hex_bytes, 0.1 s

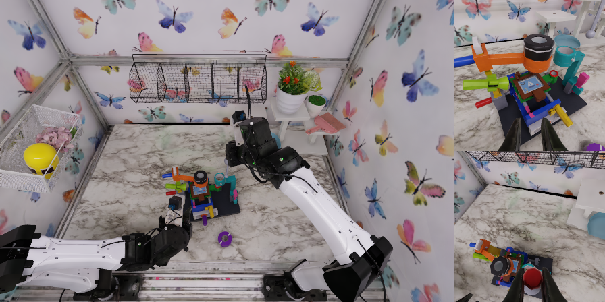R 21 540 458, -41 58 70, 90 16 40, 17. L -131 710 328, 24 34 91, 97 0 -25, 24. Camera 881, 1 77 63, 100 -1 0

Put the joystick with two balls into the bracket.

6DA7B581184A88C797FFF800800800800800800BD7
